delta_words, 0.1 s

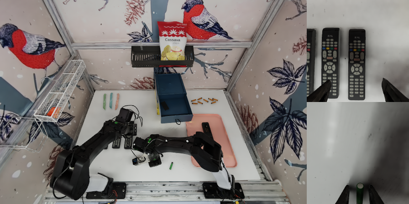R -5 867 267, 2 100 0, -26 0 97, 32. L -166 774 423, -1 89 45, 100 1 0, 79. Camera 880, -1 77 64, 100 1 0

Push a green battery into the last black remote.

R right 1 down 2 tipaway 0 close 5 L right 0 tipaway 0 open 1
